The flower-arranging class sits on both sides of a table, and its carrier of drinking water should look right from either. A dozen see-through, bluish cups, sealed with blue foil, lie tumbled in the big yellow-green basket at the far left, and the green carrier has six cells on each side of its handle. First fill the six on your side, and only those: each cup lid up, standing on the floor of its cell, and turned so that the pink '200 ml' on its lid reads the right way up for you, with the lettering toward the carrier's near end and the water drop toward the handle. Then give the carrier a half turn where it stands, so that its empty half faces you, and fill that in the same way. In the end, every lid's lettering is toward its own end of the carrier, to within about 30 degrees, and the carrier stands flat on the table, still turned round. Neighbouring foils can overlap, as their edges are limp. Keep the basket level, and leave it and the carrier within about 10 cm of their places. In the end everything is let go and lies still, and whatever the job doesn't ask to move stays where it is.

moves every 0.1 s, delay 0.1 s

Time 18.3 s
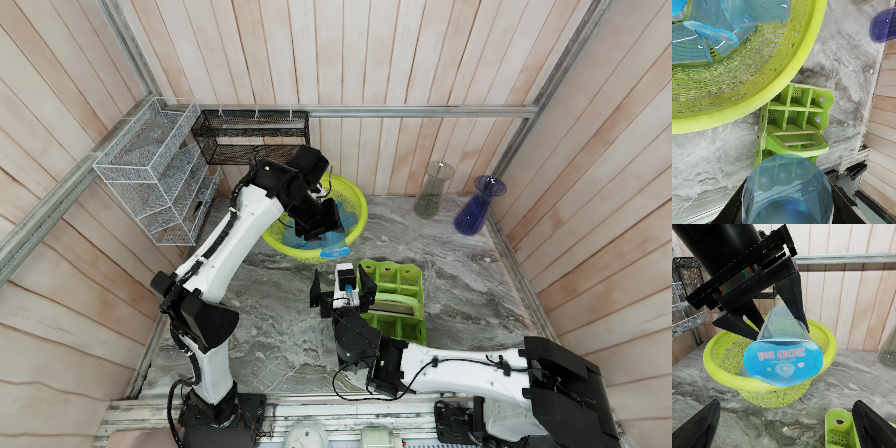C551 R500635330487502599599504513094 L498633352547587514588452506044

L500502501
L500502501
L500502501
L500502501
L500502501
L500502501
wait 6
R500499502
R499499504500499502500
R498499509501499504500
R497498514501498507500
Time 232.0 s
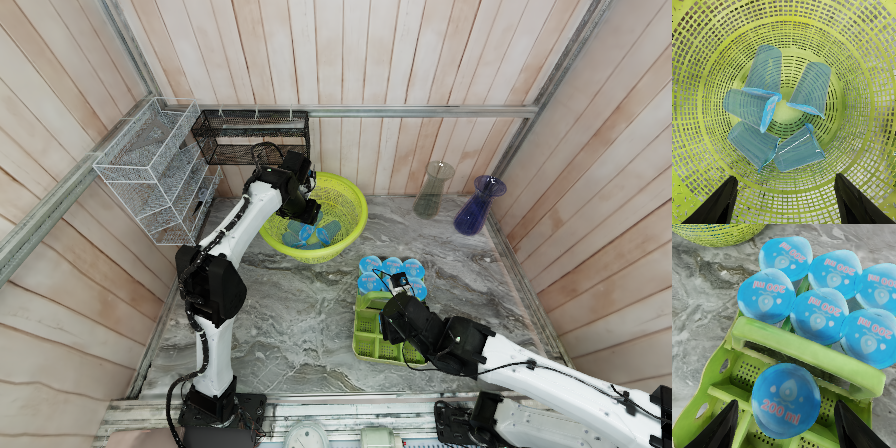C551 R536669317486577562597499523068 L475655386514592537593500464069

L519519515499501496500
L520521514498501495506
L522521514499501494506
L525523518499501493500
L526530518498501494500
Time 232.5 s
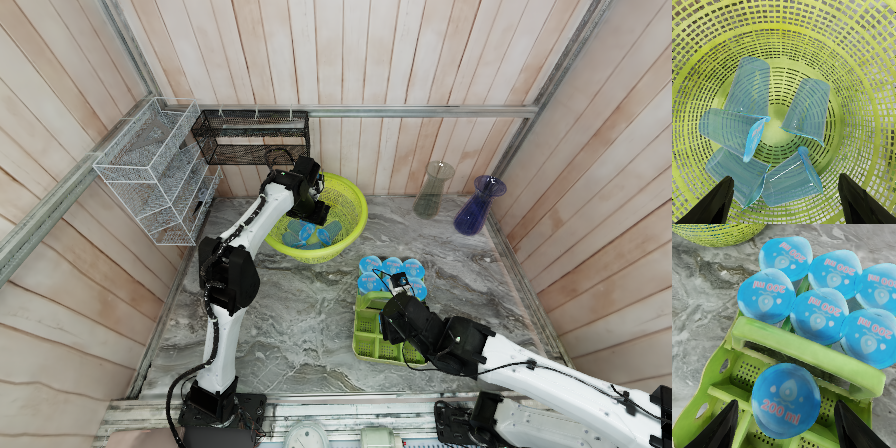C551 R536669317486577562597499523068 L482665393518592535593496463075

L527532516498501494500
L524528514498501494500
L523526512498501494505
L522525512499501494505
L518523510499501495500
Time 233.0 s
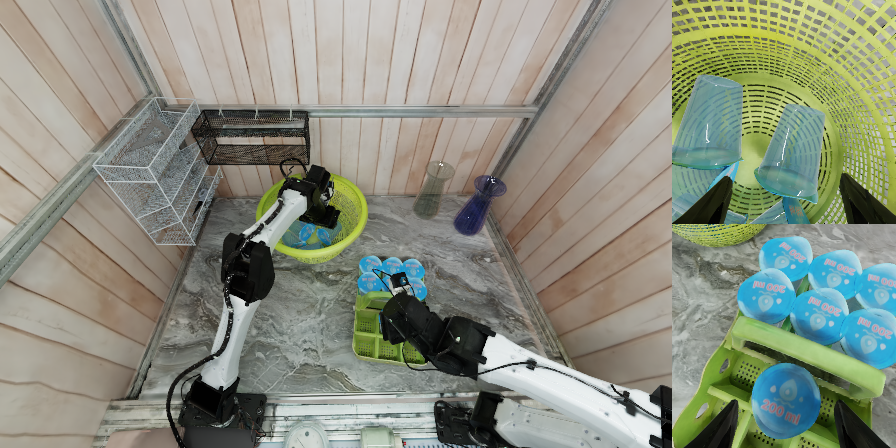C551 R536669317486577562597499523068 L490678400523592532592491462078

L514521507499500496500
L512519507500500497500
L511516508
L510513507
L509512506
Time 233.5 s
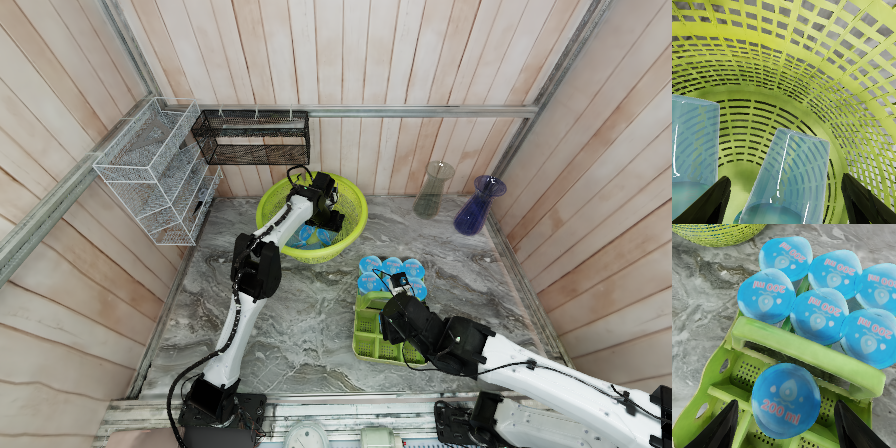C551 R536669317486577562597499523068 L494687403525592531592488462079

L507510504
L507508504
L506508503
L505508502
L505509501
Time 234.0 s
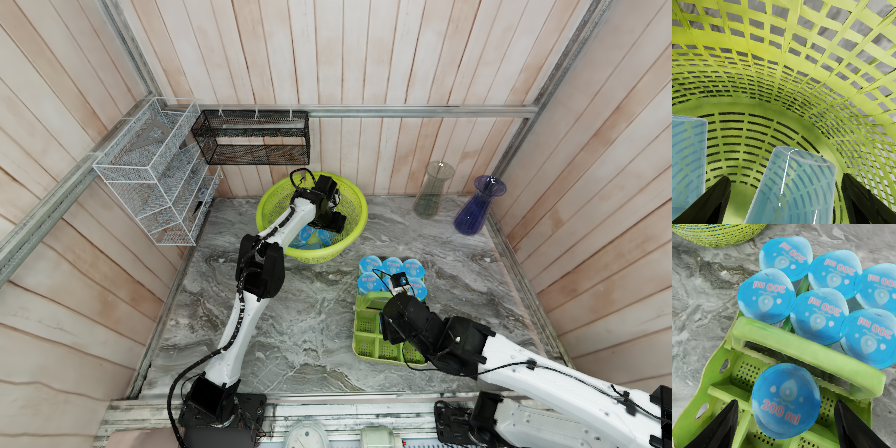C551 R536669317486577562597499523068 L495691405525591532592488462079

L506509502
L505506501
L505504500
L503501499
L503501499
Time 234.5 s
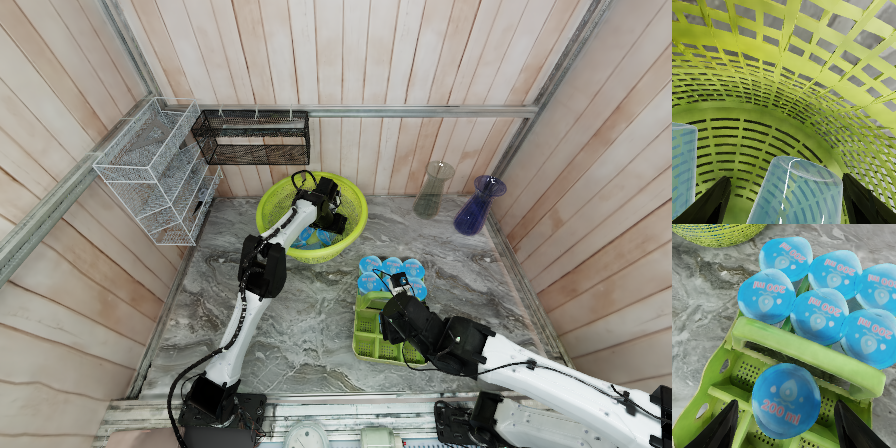C551 R536669318486577562597499523068 L496693406525591532592488462079

L503501499
L503501499
L502501499
L502501499
hold
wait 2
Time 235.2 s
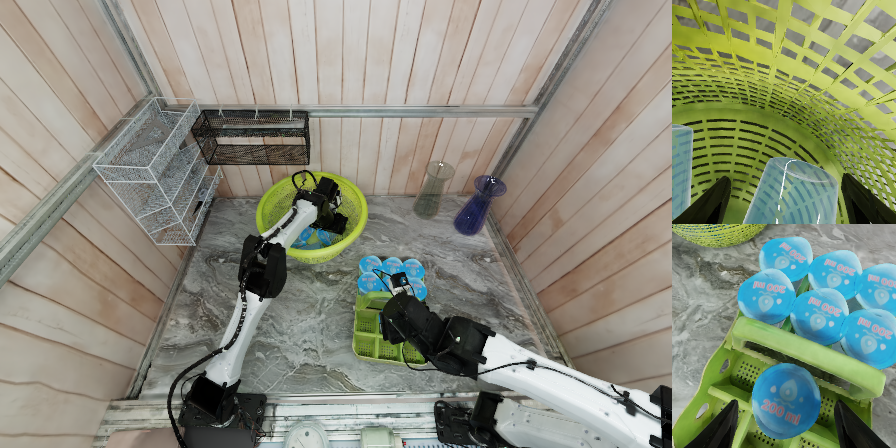C551 R536669318486577562597499523068 L497693406526591532591487462079

hold
hold
hold
L500500500500500500460
L500500500500500500460
L499500500500500500460
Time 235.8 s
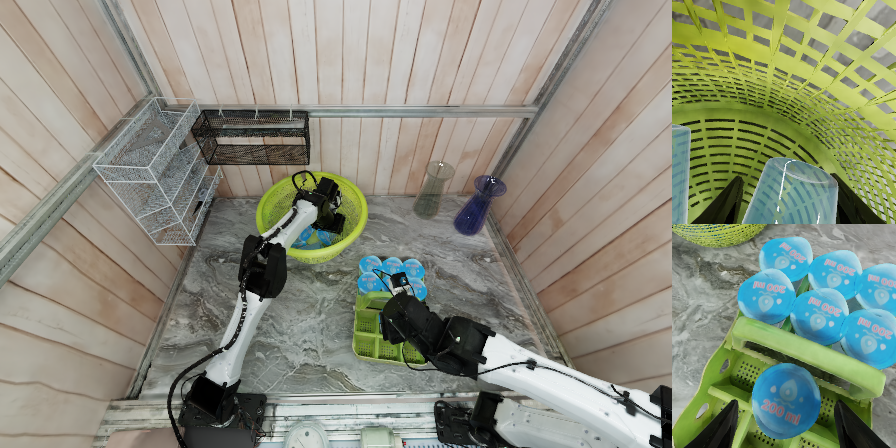C551 R536669318486577562597499523068 L497694406527591532591487462054

L498500500499500500460
L498500500499500500460
L498500500499500500460
L498500500500500500460
hold
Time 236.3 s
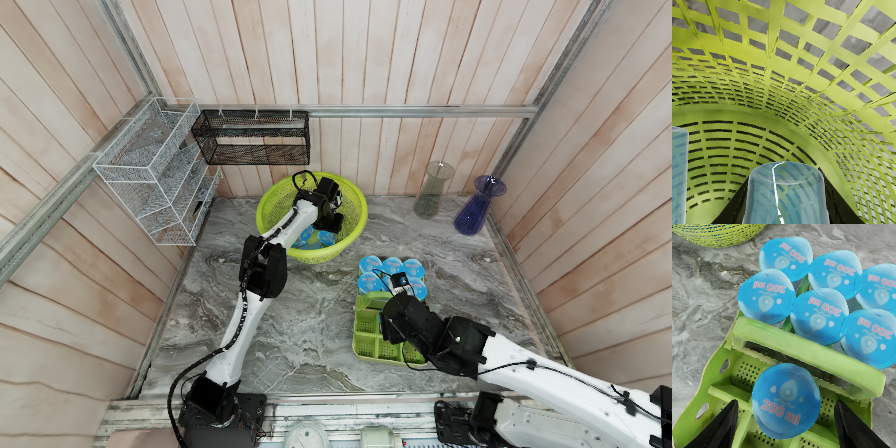C551 R536669318486577562597499523068 L497694406527591531591487462044

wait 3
R499500499501499498500 L500496498
R498499498501497497500 L501492497
R496498497501493492500 L501480494
R494496495502490487500 L500468491
R494496494502487482500 L499454487
R497498492502486479500 L500441483
R502501494501490481500 L502439488
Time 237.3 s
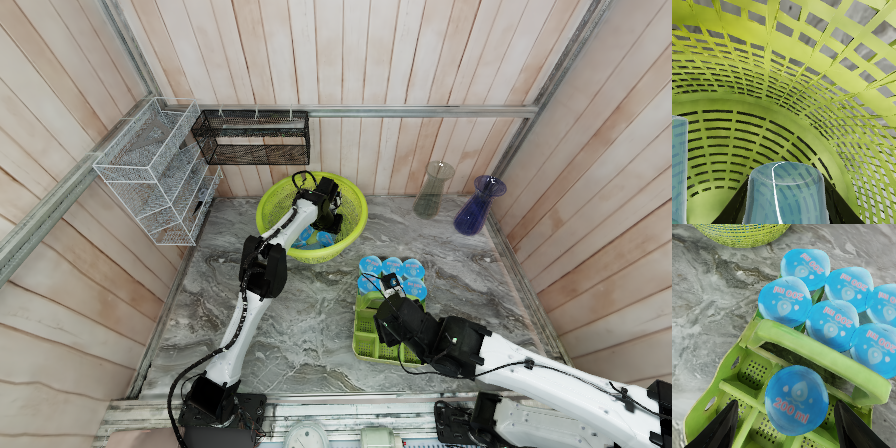C551 R532666316484576563594492534068 L496693403525593528592487462044

R504502494501490481500 L502429488504501496490
R503501494502490480500 L499426486504502495490
R503501494502490481500 L496431485503503495490
R502500494502489481505 L492431482503504494490
R503500495502490481505 L489432480502505493490
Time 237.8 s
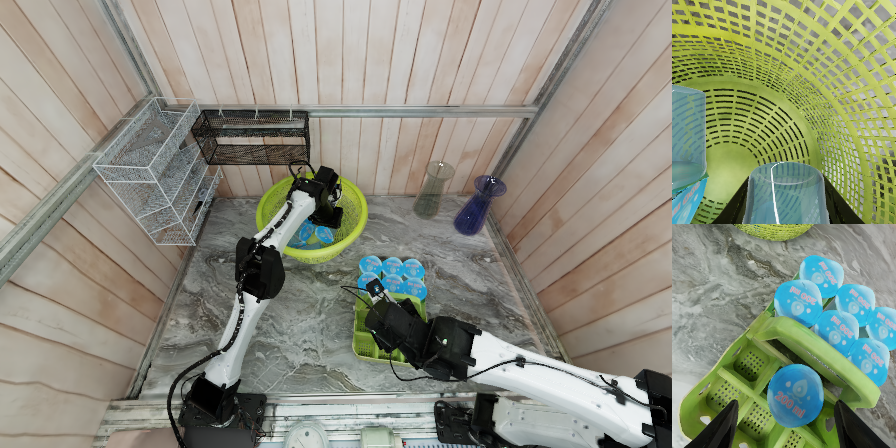C551 R529664315488577563585475546068 L497679398527593526591484461044

R502499494502489480500 L486432478501506493490
R502499494502489480500 L481435476500505493490
R503499495502489480500 L479439474500505493490
R503499495502489480500 L478440471499506492490
R505501496502492484500 L485451477500505494490
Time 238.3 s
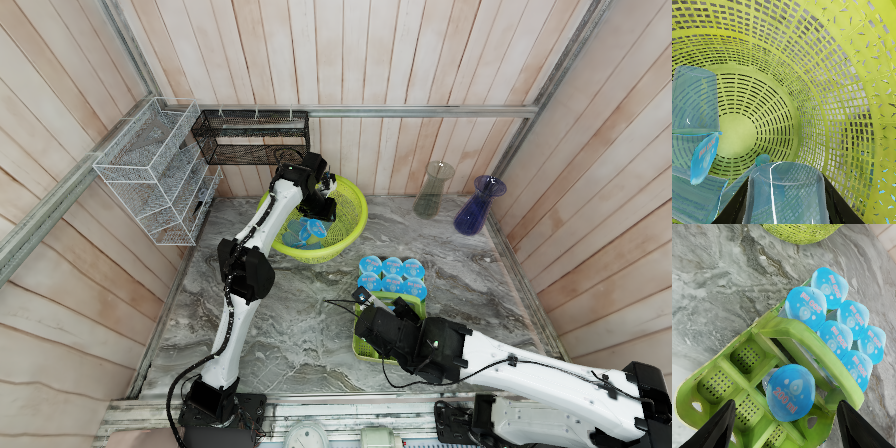C551 R527661313491576564572461557072 L492662391535591521587477457044

R505501496502492484500 L484455476500505493490
R504500496502491483500 L483457473499504493490
R502499496502490481500 L479452467498504491490
R503500497502492484500 L483454475501503492490
R504500497502492484500 L484456472500503491490
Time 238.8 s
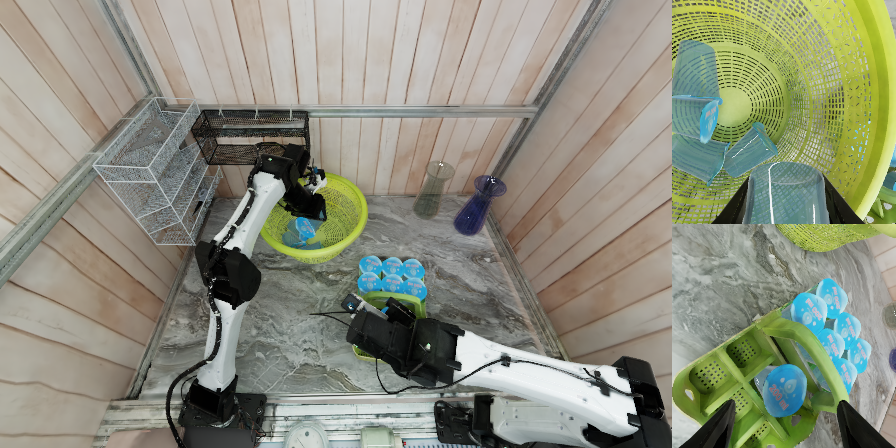C551 R525660312494575565559450563072 L485651382541590516584469456044

R504500497502491483500 L484461467497503491490
R501498496502490481500 L481463461494503490490
R500498496502489480500 L481463456493501489490
R501498496503488479500 L483463451492500488490
R503498496503489479500 L488467452492500488490
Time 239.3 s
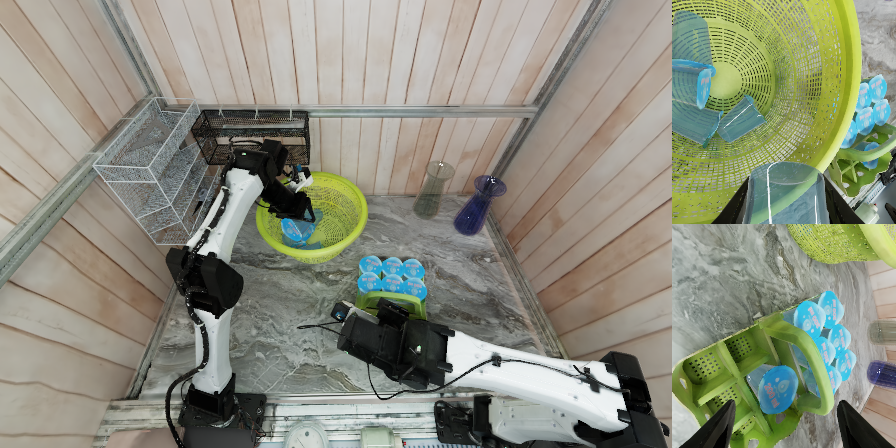C551 R522658311496574567543441568072 L478643372549587509581458459044

R503497496503488478506 L498475452489498490490
R501496497503487476506 L504484451486496492490
R503498498503489479500 L507490459488496494490
R502498498503488478500 L513496462488494499490
R503497497503487477500 L522500463489493503490
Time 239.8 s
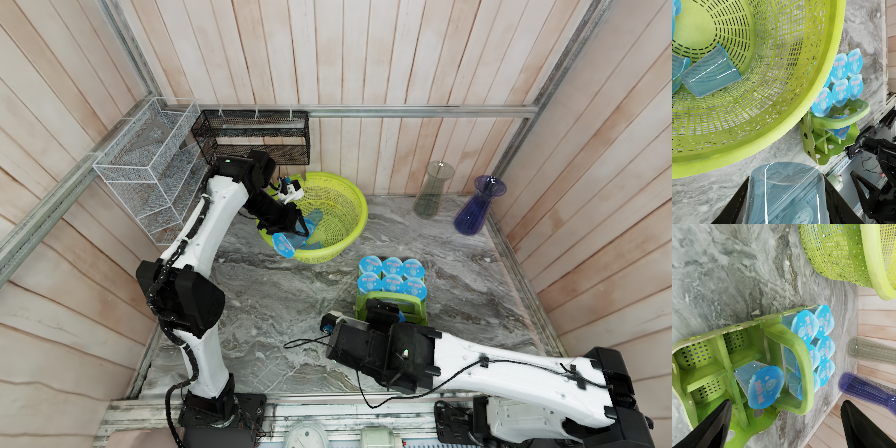C551 R519655310499572569521433571077 L476640356555583498579447470044

R502497497502489480500 L521500469491494504490
R501497498503488478500 L521504473494491509490
R501497498503488476500 L520507478497489514490
R502498498503489479500 L514505483499489513490
R501497498503488477500 L518505483503488515490
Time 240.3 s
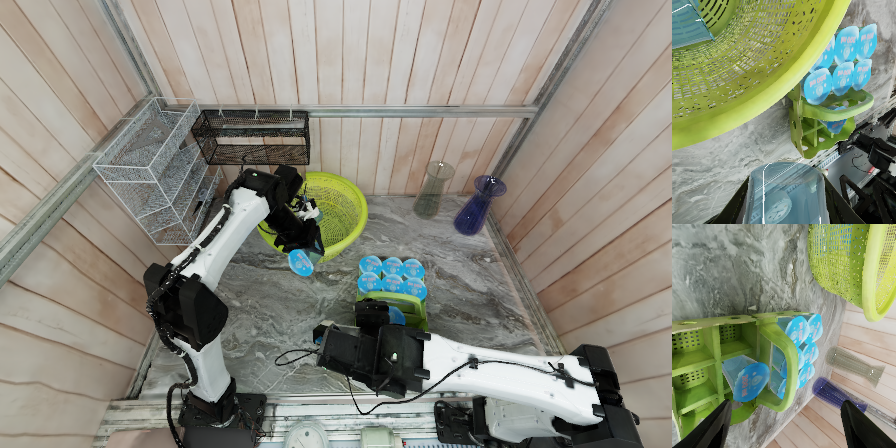C551 R516652309501570571498429570077 L487646345547587489585452481044

R501496499503487475500 L517506486506486518490
R498494499504485473505 L517505487510484518490
R498495499504484471505 L519502488512484517490
R499495500504483469500 L510499495511485513490
R498494501504483469500 L503494501511486509490
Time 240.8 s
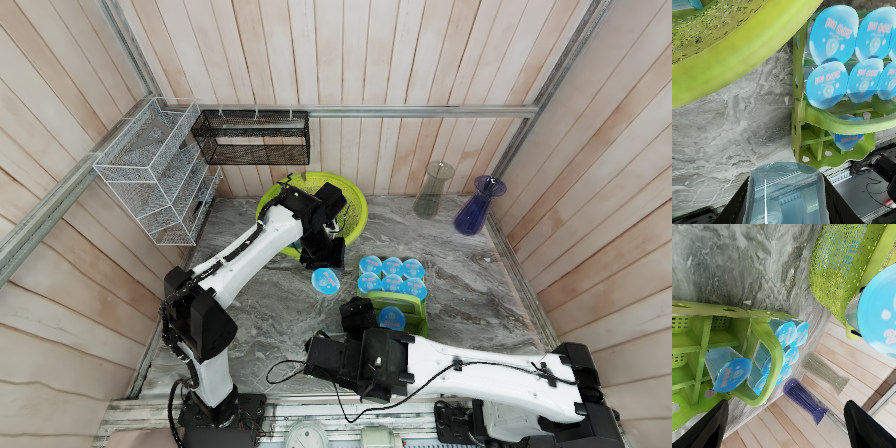C551 R512649309503567574472430565082 L498653337529596496595471488044

R497495501503484468500 L496492505509489505490
R497495501503484468500 L493491505507492503490
R497495502503484468500 L493490504505495502490
R499495502504484467500 L494488501505497501490
R498495503504484467505 L495488500504498500490
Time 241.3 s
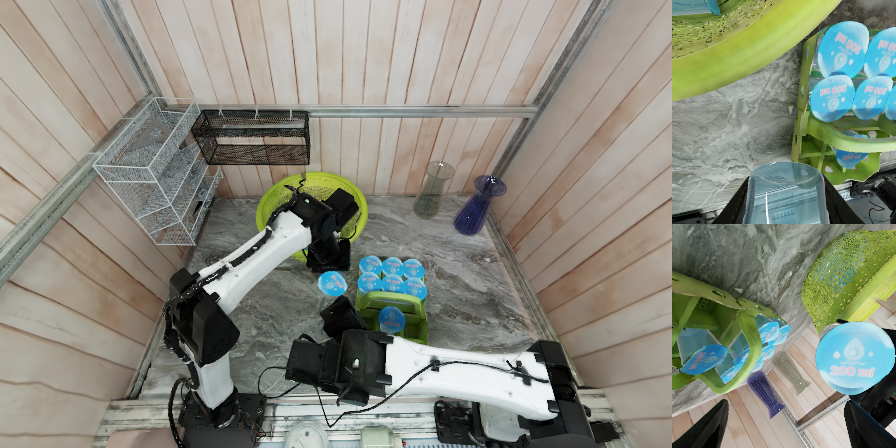C551 R507646310506563578442439554082 L499654338523597503597477496044

R497495503504484467505 L495488500504499500490
R496495504503484466500 L496488500504499500490
R496495504503484466500 L497491499
R496495505503485465500 L498495499
R496496506503485465500
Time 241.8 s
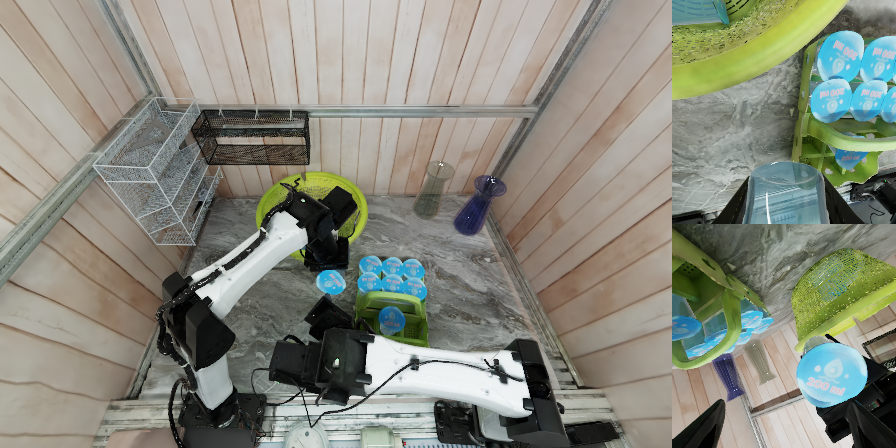C551 R502643311509558581419457539087 L498651338522597507597478496044

R495497507504485464500
R495497507504485464500
R496497507503486465505
R496498507503488467505
R499498506503490470500
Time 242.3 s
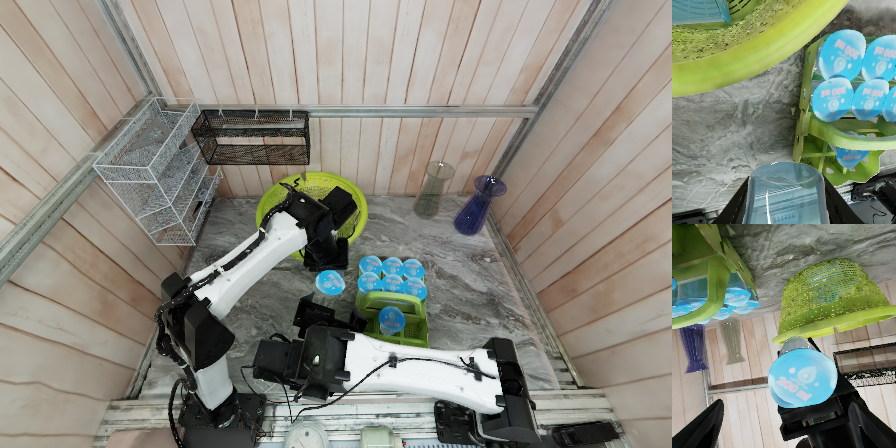C551 R496640314511552585405481523090 L498651338522597507598478496044

R500500506503492472500
R501500506503493474500
R501500507503493475500
R504502505502495478500
R504502505502496480500
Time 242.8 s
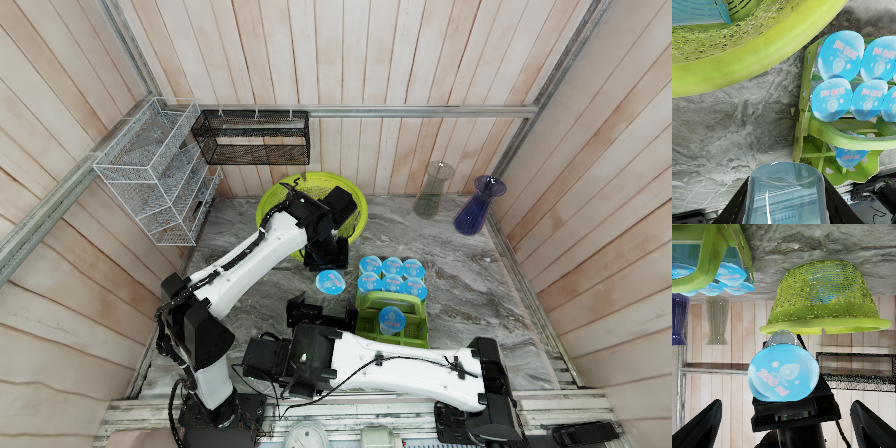C551 R493639316512547587401500514091 L498651338522597507598478496044

R503503504502497482500
R505504504502497484500
R506504503502498485500
R507504502502499487500
R507505502502500488500
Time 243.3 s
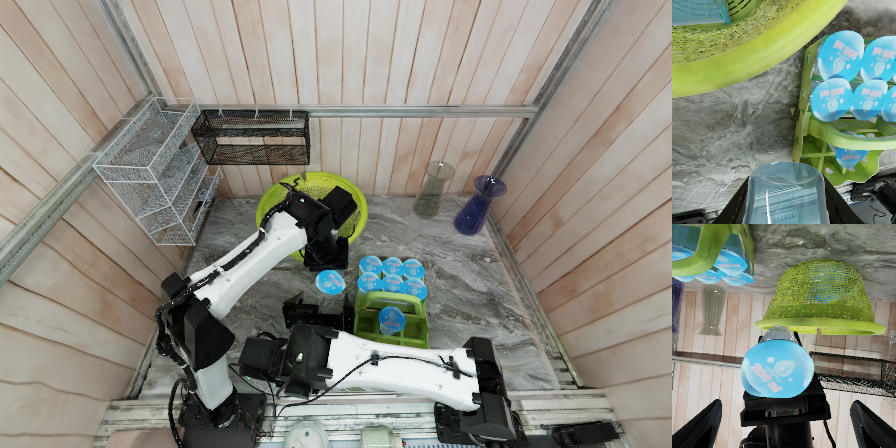C551 R492638316512546588401507510091 L498651338522597507598478496044

R507505502501500489500
R507505502501500489500
R506504501501500491500
R505502501501500493500
R504501501501500496500
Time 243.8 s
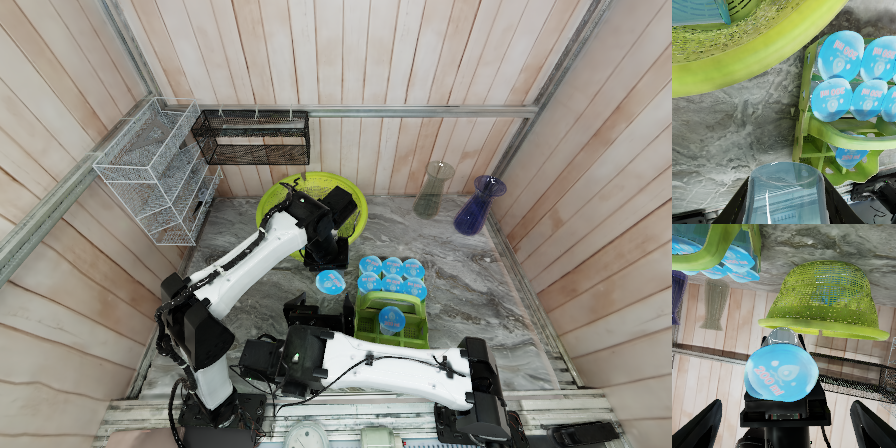C551 R493639317515543589402514510091 L498651338522597507598478496044

R502501501
R501501500
hold
hold
hold
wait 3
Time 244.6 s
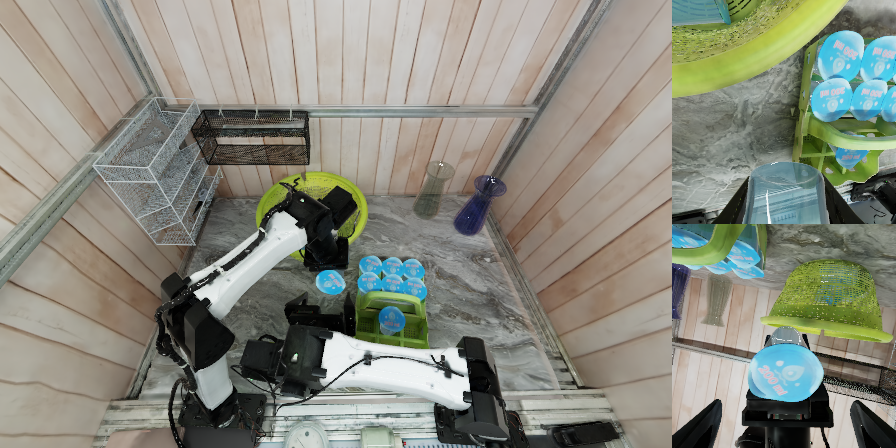C551 R493639317516542589402517510091 L498651338522597507598478496044

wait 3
R500500501
R500501502
R501501505
R501501508
R502500511500499502500
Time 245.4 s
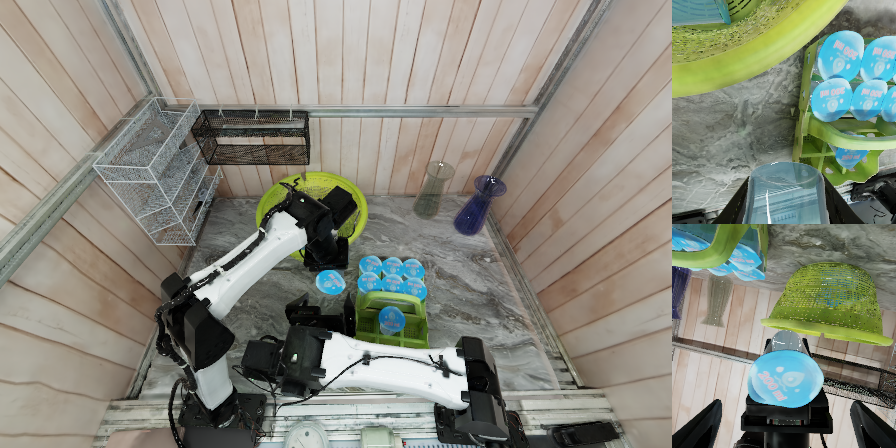C551 R494641317517542589402519510091 L498651338522597507598478496044

R502498512501498503500
R502495513501498504500
R501491513502498505500
R500490514502498506500
R500492512502498505500
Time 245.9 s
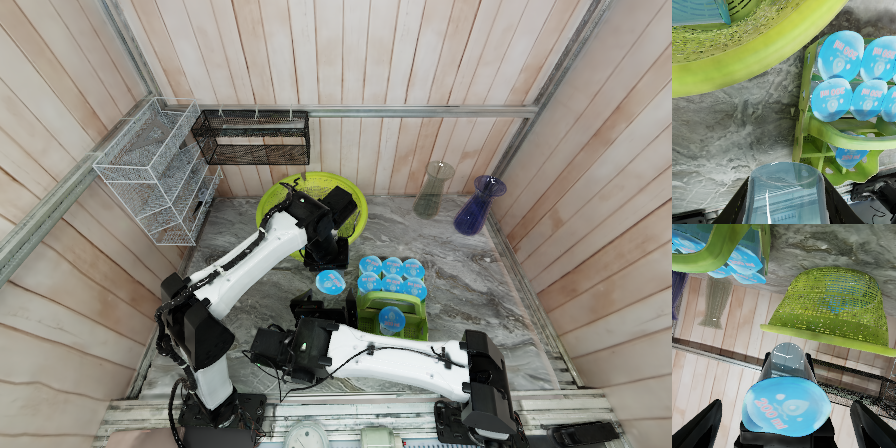C551 R495645322517542589403521509091 L498651338522597507598478496044

R499491511501499505500
R498491510501499505500
R499491509501499505500
R500493508501499505500
R500492507501499505500
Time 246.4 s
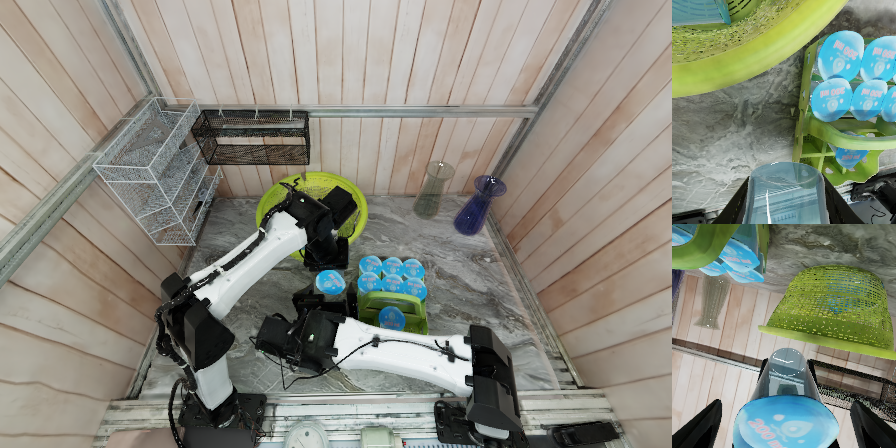C551 R496646326517542589403521509091 L498651338522597507598478496044

R499490506501499505500
R498489504501499505500
R499489502501499505500
R500489501500499505500
R500489500500500505500
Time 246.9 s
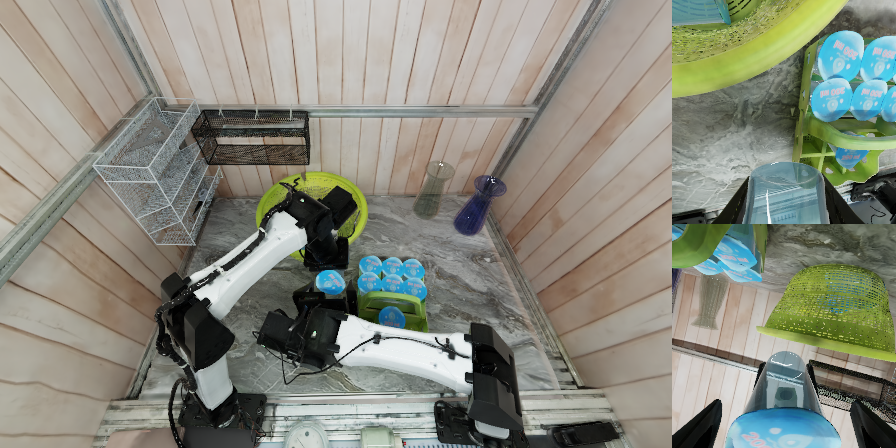C551 R496647328517541590403521508091 L498651338522597507598478496044

R500488500500500505500
R500490500500500505500
R499492500500500504500
R498495500500500503500
R497499500
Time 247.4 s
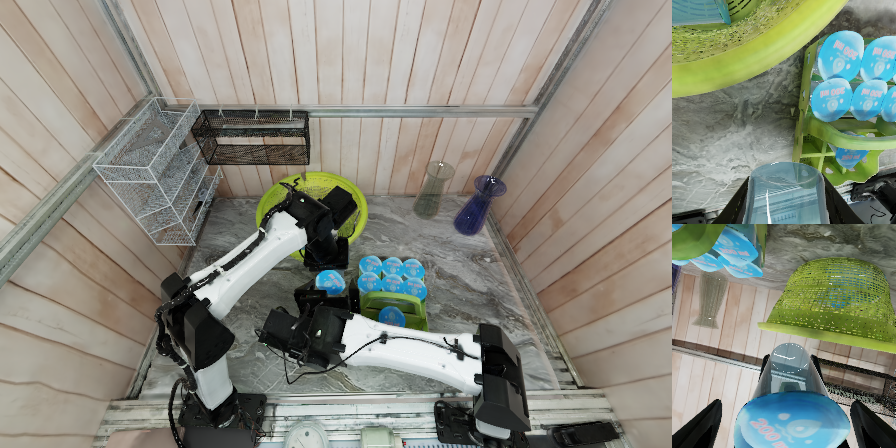C551 R496644328516541590402519508091 L498651338522597507598478496044

R497500500
R498501500
hold
R499502500
hold
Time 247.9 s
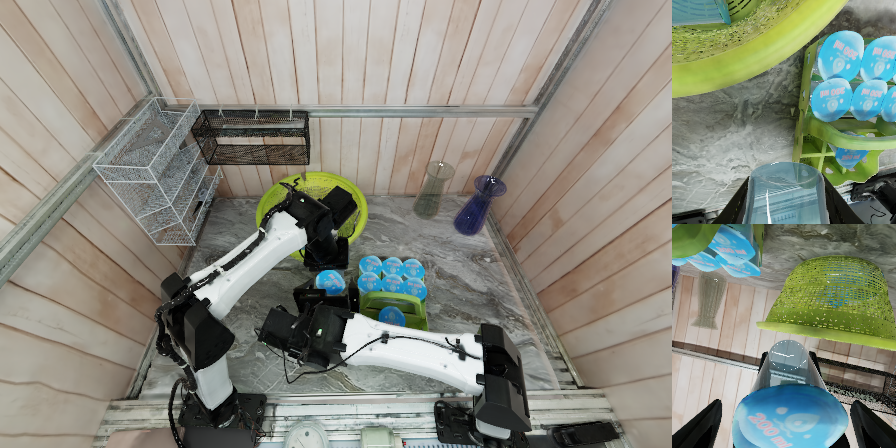C551 R496643328515542590402517508091 L498651338522597507598478496044

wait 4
R500501500500500500460
R500501500500500500460
R500501500500500500460
R501501500500500499460
R501501500500500499460
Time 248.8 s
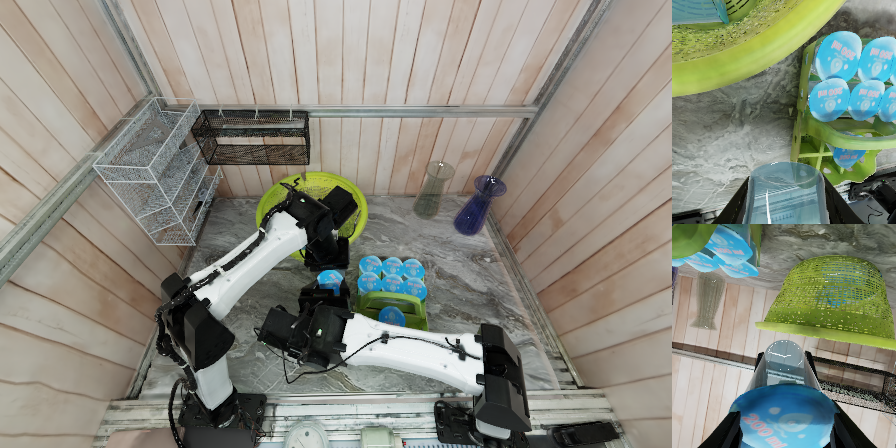C551 R496643328514542590402516508056 L499650338523597507597477497044

R501501500500500499460
R501501500500500499460
L499501500500501500533
L499501500500501500533
L500501499500501500529
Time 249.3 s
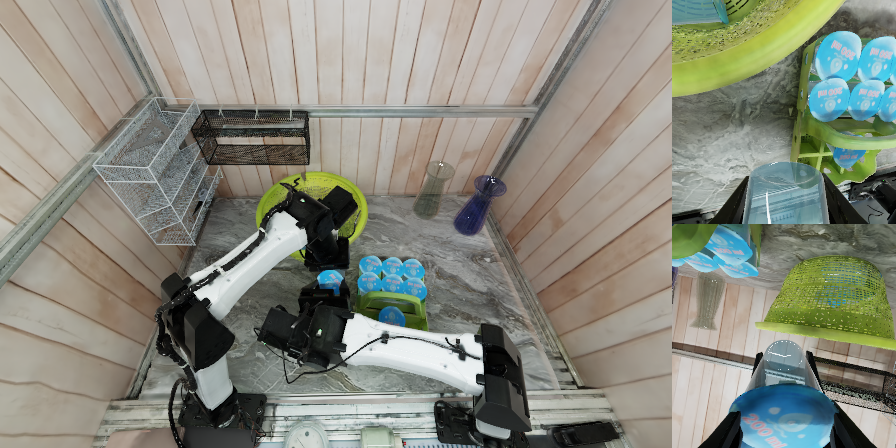C551 R495644328514542590402516508056 L499650338523597507597477496061

hold
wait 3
L499497501
L498493503
R500498495 L492484510500501499500
R498495490 L486476518501502497500
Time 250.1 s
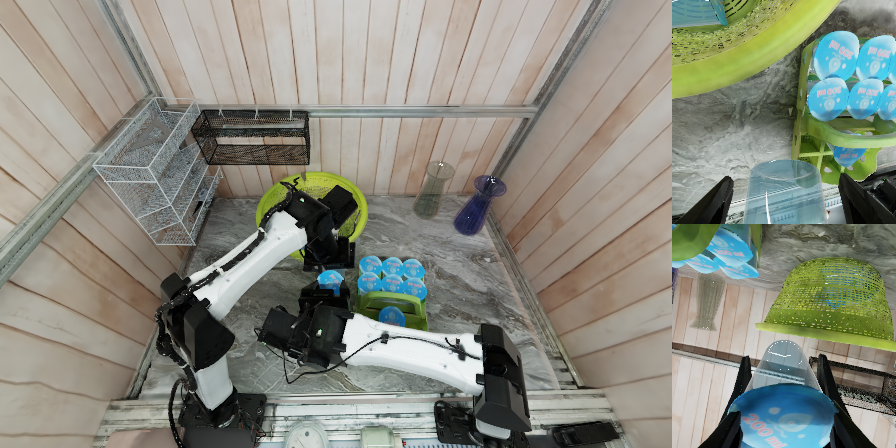C551 R496644328514542589402517508056 L499649338523597508597477495075

R499494484500501502490 L477478525502505497500
R498491480499502504490 L472482526503508497500
R498489479499503506490 L474487523503510497500
R503492482498505508490 L477490525505512498500
R509497484496507510490 L480490529507513500500
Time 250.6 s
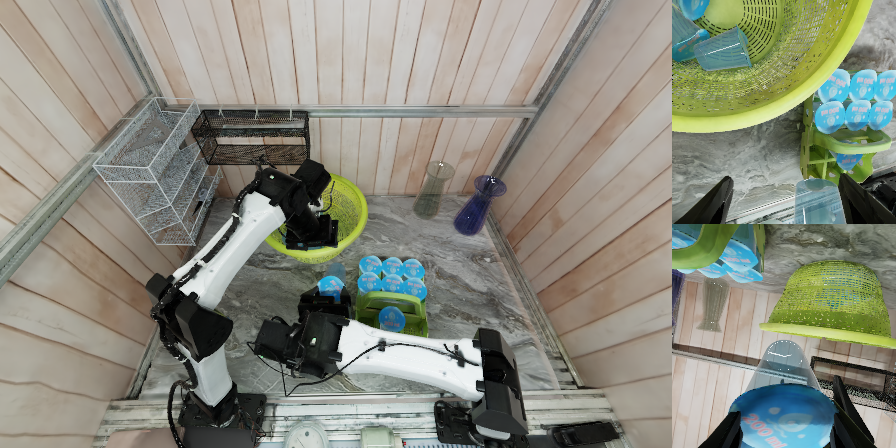C551 R496642323515544589402514510056 L488640350528595515596474490075

R512501485494508511490 L480491533509513501500
R508500488495506509490 L487494524506510501500
R508498488495507511490 L488499525507509502500
R509498489495508513490 L490501530508508504500
R511498488494509515490 L488502540510508505500
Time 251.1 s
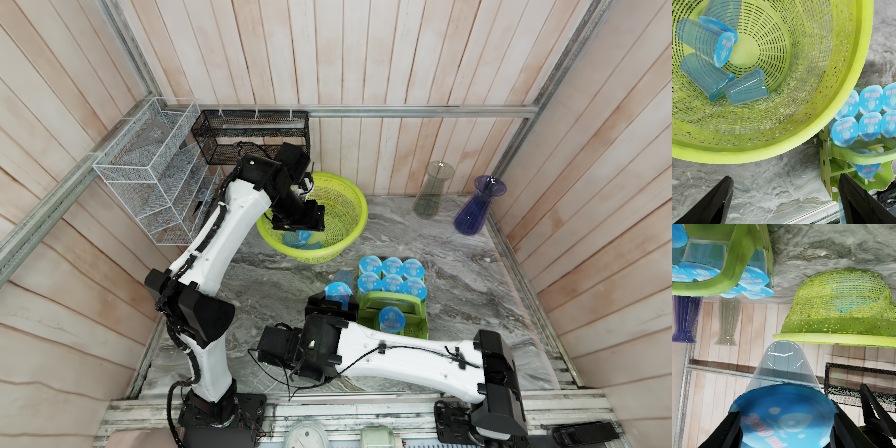C551 R500644319519549585402506519056 L481636361528594521595477477075

R508496490496507512490 L491502534508505504500
R510495490495508513490 L492509534509505505496
R513494490495509515490 L495515535509505507500
R515494489495511516490 L495519542511504508500
R517495488494513518490 L496530542510504509500
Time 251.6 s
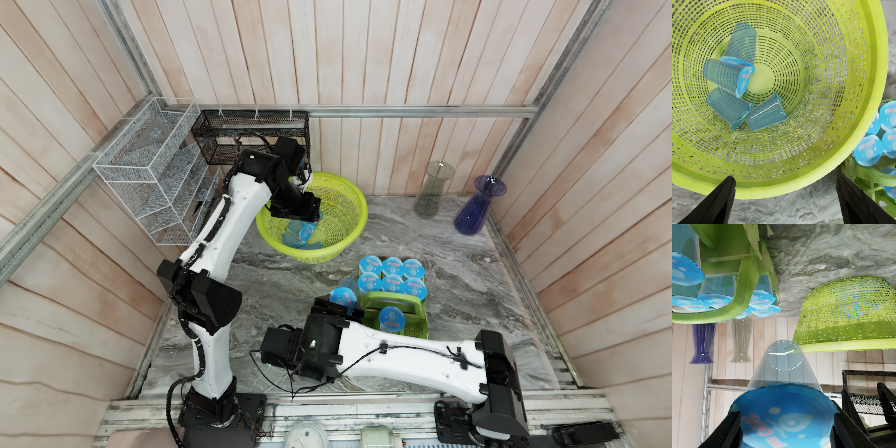C551 R503646317521556580404495528056 L478639372524593528594485469072

R519498487493515517490 L496535538509503509500
R517499489494513515490 L497530529508503507500
R518500488494515515490 L498526523507502505500
R519501487493517517490 L499522519506502504500
R520501486492520519490 L500514514505501502500
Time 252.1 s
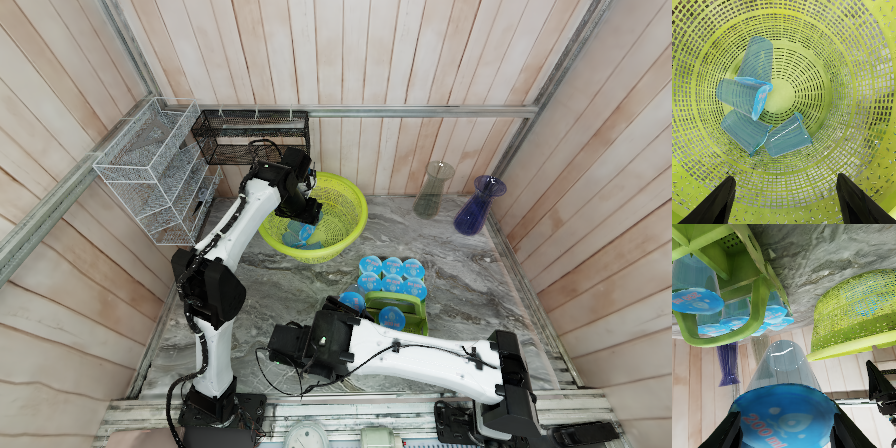C551 R507647314522565573412481544056 L476651381516593533594496465072

R521501486492521520490 L500505511504501501500
R521501486492522520490 L500500509504500500500
R520502485492522519490 L500500506
R518502485492523519490 L500500505
R517503485492524519490 L499501504
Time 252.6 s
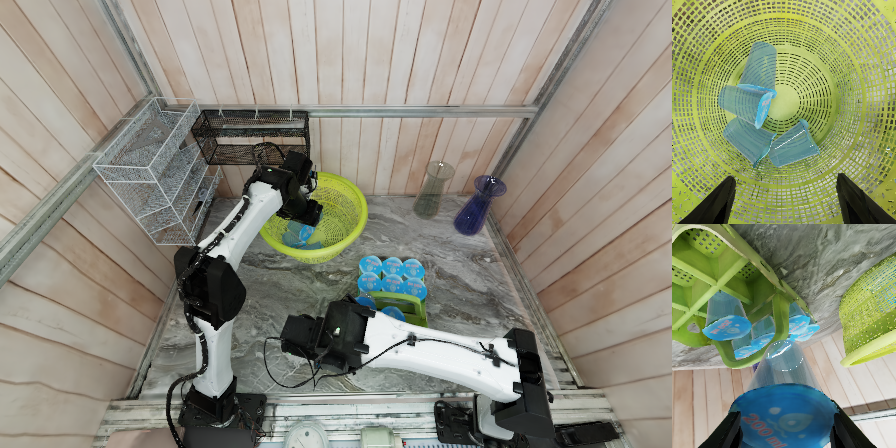C551 R513649311524575562431469565056 L476653383515592536593499464072

R517503485492524518490 L499500503
R517503485492524518490
R516503485492525517490
R515503485492525517490
R513503486492525517490
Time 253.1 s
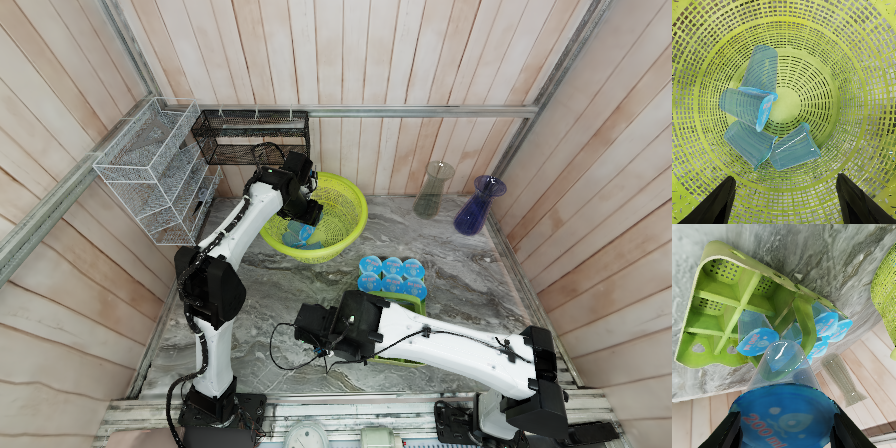C551 R519651308525583549459464583056 L476653384515592537593499464072

R513503486492525517490
R512502486492526517490
R510502486492526516490
R509503487492526516490
R508503487492526516490
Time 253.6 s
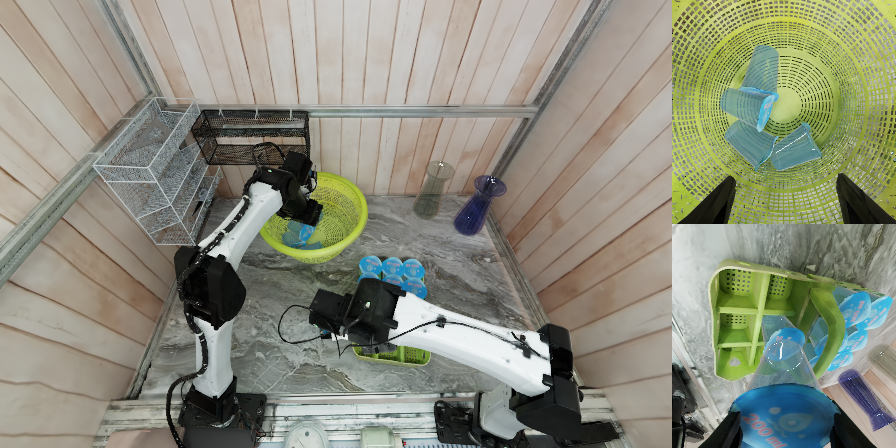C551 R524654306524590535491466594056 L476654384515592537593499464072

R508503488492526516490
R506502489492526517490
R504503490492526517490
R503503490492526516490
R502503491493526516490
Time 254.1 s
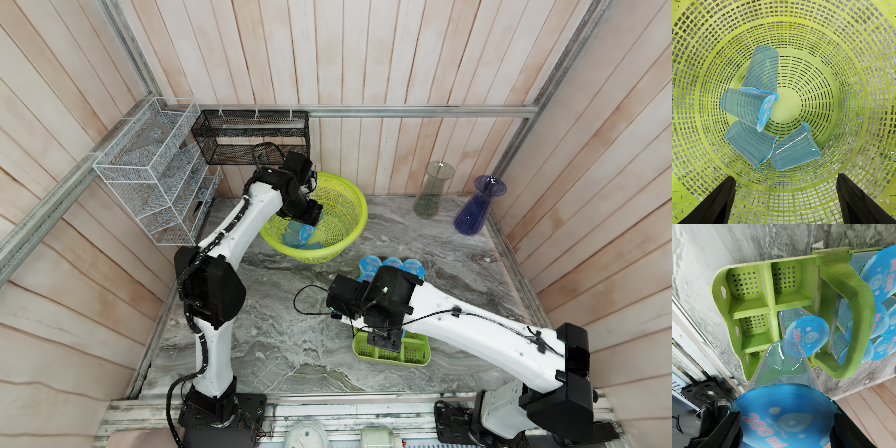C551 R530657304521596520525474593056 L476654384515592537593499464072

R501503491493526517490
R500503492493525516490
R499501494493523516490
R496500494494518514490
R496501495494518514490
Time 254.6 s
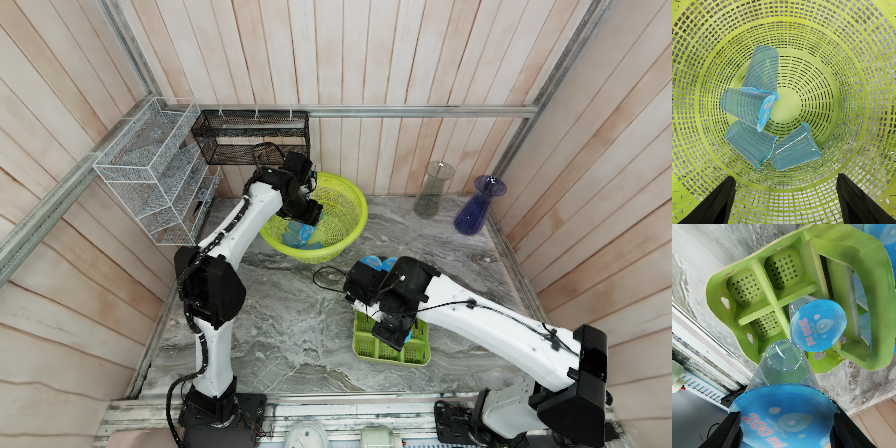C551 R534659304514599508555485582056 L476654384515592537593499464072

R496501494494518514490
R496499495495516513490
R494498496496512512490
R492496496498507510490
R491496496499504509490
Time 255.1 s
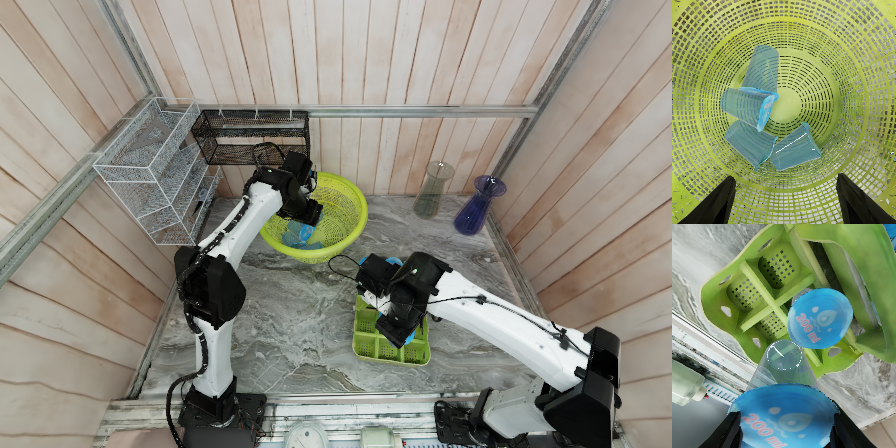C551 R536661304508600502570493571056 L476654384515592537593499464072

R492495495499503508490
R492494496499502507490
R493494496499502506490
R493494496499501506490
R494495497499501505490
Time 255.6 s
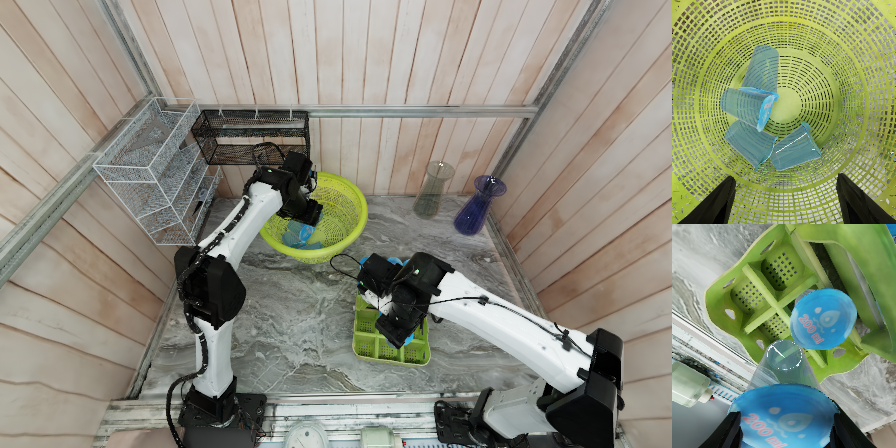C551 R535661303505600501572496570056 L476654384515592537593499464072

R495496498500501504490
R497498500
R498499501
hold
hold
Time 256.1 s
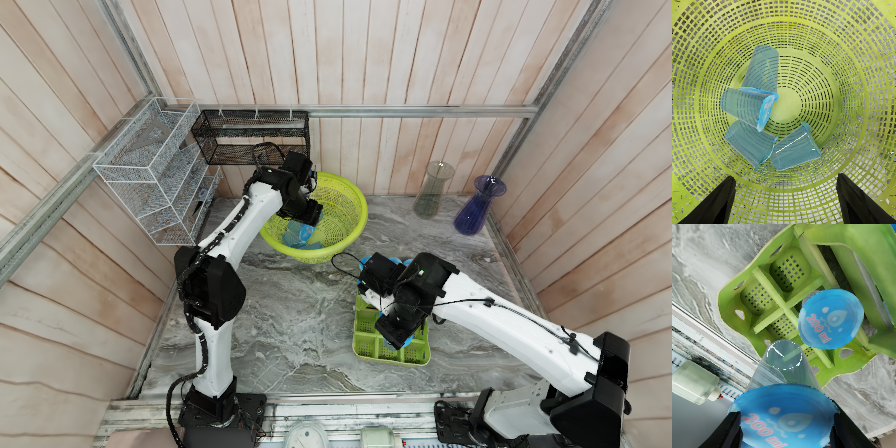C551 R534660302501600500573499569056 L476654384515592537593499464072

hold
R500501501 L501503505501502500500
R500502501 L502507510503503499500
R500506501 L504517521506506499500
R501509501 L507526530510509498500
R502510500 L509522530511509498500
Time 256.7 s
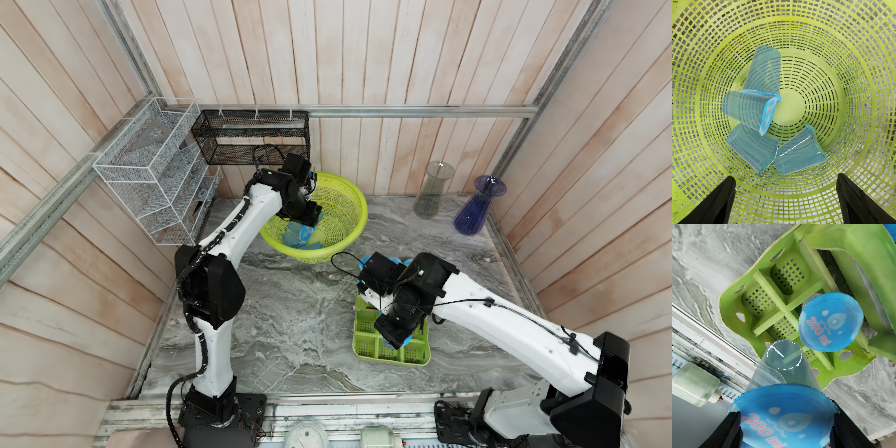C551 R533661303500600501573499569056 L475657386515591538592501462072

R503512499 L510525534513510497506
R503512500 L510527537515511497506
R503513500 L509532538516512497500
R503512499 L505537537517513498505
R502512498 L504538537518513499505
